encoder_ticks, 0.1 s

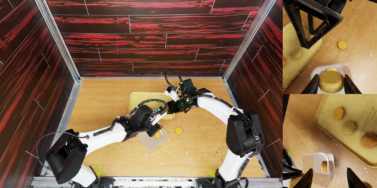R joints 19 104 78 -40 -35 1, 355 -74 136, 10 64 -76, 47 -70 -53, 57. L joints -47 87 52 -5 7 6, 270 -21 142, 40 -64 -65, -84 -54 2, 41. Camera -116 57 885, 62 1 -78, 1 -100 -1
2264,3234,2937,1587,1654,2063,57,1508,3038,2635,1987,2132,2120,41

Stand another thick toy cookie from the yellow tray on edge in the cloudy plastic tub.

2297,3328,3027,1545,1863,1953,58,1478,3124,2789,1697,2067,2069,34
